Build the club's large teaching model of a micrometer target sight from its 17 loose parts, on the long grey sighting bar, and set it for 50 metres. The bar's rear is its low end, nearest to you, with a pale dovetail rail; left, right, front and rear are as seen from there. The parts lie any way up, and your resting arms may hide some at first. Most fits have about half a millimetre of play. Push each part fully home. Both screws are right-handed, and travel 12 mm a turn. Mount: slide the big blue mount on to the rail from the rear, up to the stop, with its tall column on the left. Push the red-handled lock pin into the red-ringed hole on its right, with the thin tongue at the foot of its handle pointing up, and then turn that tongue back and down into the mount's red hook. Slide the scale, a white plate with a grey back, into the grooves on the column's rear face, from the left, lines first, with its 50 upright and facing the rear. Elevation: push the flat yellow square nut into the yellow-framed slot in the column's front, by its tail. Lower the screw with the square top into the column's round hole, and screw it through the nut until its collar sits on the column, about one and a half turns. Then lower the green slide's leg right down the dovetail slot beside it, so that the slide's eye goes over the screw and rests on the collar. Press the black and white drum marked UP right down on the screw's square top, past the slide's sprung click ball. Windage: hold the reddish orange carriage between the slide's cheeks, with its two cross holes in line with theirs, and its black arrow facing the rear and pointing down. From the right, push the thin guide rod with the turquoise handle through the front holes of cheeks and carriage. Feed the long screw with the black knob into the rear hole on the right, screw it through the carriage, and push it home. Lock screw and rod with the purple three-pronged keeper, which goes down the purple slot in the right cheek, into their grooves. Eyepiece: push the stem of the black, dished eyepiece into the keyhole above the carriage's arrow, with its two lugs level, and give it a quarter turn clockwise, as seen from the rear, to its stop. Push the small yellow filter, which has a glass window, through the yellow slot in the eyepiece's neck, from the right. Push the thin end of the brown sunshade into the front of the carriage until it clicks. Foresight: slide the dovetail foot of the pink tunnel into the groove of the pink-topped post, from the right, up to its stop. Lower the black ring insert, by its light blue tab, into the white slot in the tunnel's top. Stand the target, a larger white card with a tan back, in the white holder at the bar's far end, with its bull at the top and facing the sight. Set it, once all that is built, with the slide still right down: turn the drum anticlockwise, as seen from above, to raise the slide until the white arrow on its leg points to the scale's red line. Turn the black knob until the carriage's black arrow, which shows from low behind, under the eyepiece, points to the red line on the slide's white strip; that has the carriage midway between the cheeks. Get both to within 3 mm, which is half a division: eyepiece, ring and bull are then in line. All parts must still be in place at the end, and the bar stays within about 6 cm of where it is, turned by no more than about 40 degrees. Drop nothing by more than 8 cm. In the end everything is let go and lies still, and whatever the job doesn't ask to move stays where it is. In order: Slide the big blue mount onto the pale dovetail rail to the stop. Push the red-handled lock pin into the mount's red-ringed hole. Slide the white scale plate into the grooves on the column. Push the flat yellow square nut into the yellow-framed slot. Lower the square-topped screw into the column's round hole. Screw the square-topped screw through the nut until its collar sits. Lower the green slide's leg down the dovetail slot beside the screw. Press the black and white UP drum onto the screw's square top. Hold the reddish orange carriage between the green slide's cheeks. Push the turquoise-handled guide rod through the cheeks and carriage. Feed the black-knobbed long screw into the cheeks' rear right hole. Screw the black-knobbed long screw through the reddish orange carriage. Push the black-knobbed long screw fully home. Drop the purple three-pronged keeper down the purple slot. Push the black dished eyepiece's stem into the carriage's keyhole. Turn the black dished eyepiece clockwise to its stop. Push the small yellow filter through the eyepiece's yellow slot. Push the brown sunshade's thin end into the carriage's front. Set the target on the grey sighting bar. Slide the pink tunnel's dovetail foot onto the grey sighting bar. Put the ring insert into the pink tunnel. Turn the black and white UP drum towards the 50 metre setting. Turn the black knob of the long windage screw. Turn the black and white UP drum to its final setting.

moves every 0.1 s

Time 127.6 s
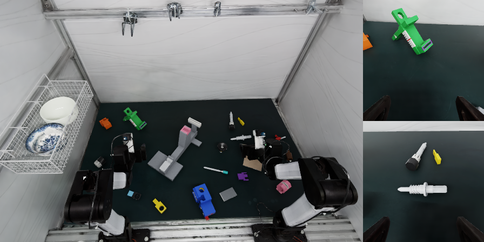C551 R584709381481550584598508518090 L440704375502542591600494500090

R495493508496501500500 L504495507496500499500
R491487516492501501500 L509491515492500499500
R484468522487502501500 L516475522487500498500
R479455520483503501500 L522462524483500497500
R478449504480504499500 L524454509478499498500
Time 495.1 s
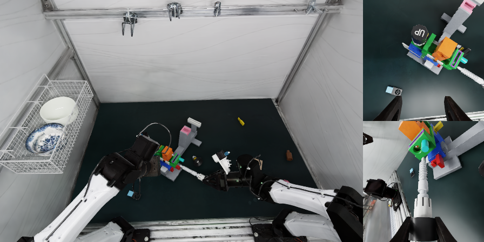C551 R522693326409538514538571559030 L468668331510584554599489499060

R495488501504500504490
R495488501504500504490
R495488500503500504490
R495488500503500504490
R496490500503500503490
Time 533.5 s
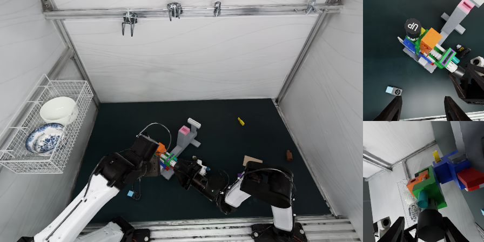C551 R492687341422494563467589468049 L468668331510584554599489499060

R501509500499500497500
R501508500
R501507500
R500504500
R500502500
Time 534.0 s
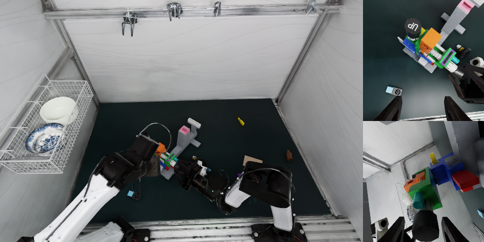C551 R493689341422496563469589467049 L468668331510584554599489499060

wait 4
R499501500510501491500
R499501499520501483500
R500501500535502470500
R500501500546503461500
R500501500554503454500
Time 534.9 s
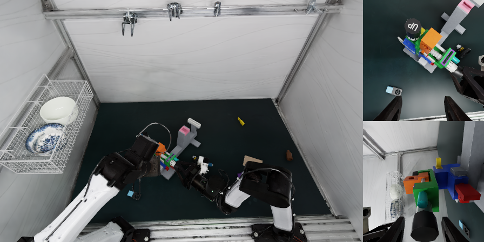C551 R493689341422496563489599492049 L468668331510584554599489499060

R500501500559503450500
R500501500561503448500
R500501500562503448500
R500501500563504447500
R500501499563504447500
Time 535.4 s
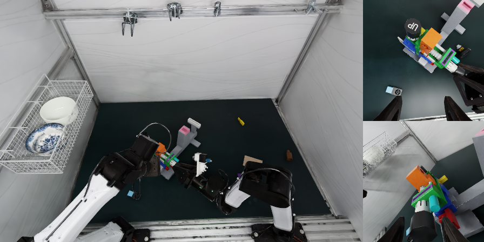C551 R493689341422497562548561563049 L468668331510584554599489499060

R500501500563504447500
R500500499563503447500
R500500499563503447500
R500500499563503448500
R500500499563503448500
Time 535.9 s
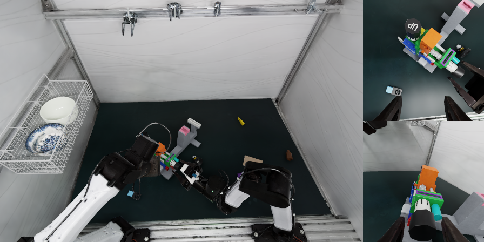C551 R493690341422498562561476576049 L468668331510584554599489499060

R499500499563503448500
R499499499563503448500
R499498499563503448500
R499498499561503450500
R499498499560503451500
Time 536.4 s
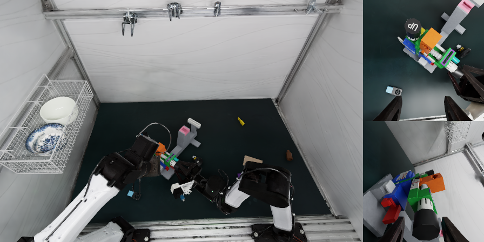C551 R492690340422499562515403517049 L468668331510584554599489499060

R499498499550502459500
R499498499541502467500
R499497499526501479500
R499497498515501489500
R499497499508500495467
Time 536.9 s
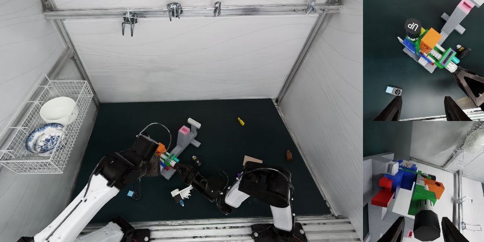C551 R493691340422499563482404477049 L468668331510584554599489499060

R499497499504500499467
R499498498501500500483
R499500499500500500488
R499500499499500500488
R499500499499500501488
hold
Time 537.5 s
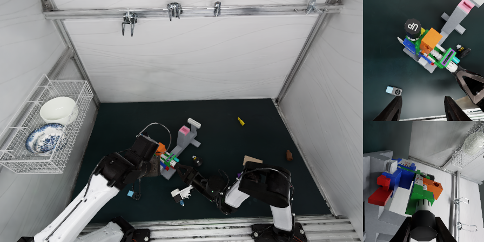C551 R492690340422498563481406473030 L468668331510584554599489499060

hold
hold
hold
R499500499490499509490
R499500499480499517490
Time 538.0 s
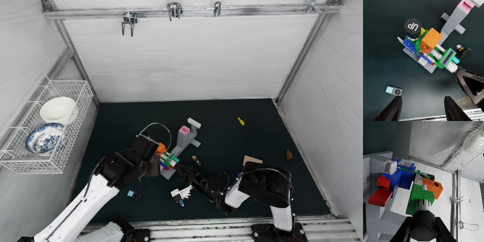C551 R493690340422498563484404478030 L468668331510584554599489499060

R499500499465498529490
R499500500454497539490
R499500500446496546490
R499500500441496550490
R499500500439496552490
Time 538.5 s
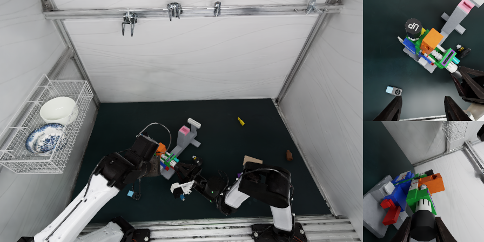C551 R492690340422498563523406526030 L468668331510584554599489499060

R500499501437496553490
R500499501437496554490
R500499501437497554490
R500499501437497554490
R500499501436497555490
